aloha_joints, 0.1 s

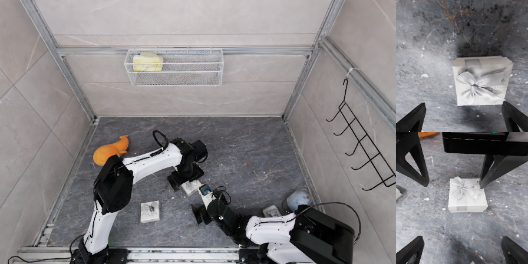R joints 60 72 10 29 21 14, 203 -73 67, 70 49 -51, 58 -82 1, 94. L joints -48 123 101 -69 1 -82, 275 -4 71, -2 0 -100, 55 -83 -1, 94. Camera -129 -57 880, 65 0 -76, 0 -100 0
[-0.846, 2.155, 1.765, -1.202, 0.017, -1.423, 0.99, 1.055, 1.263, 0.174, 0.505, 0.373, 0.238, 0.99]

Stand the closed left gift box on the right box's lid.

[-0.825, 1.943, 1.548, -1.187, 0.014, -1.284, 1.00, 1.055, 1.263, 0.174, 0.505, 0.373, 0.238, 1.00]
